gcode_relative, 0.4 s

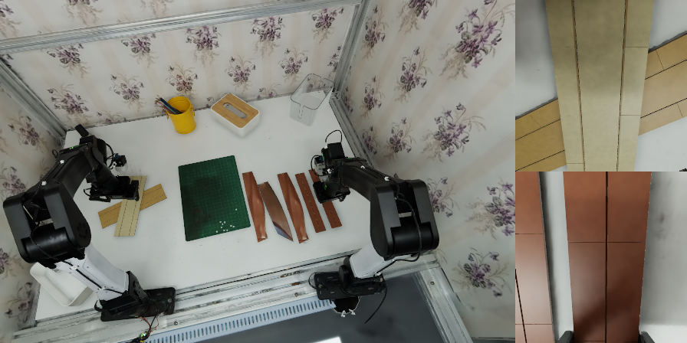R 280 -290 25, 14 0 -99, 16 -99 3, 35. L 317 379 68, -1 0 -100, -7 -100 0, 87. Camera -96 -36 877, 50 -3 -86, -9 -100 -1

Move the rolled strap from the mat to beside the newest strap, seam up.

T1 G91 G1 X0.0 Y0.1 Z-2.0 A0.0 B0.0 C0.0 S30.4
T2 G91 G1 X0.0 Y0.0 Z0.0 A0.0 B0.0 C0.0 S88.2
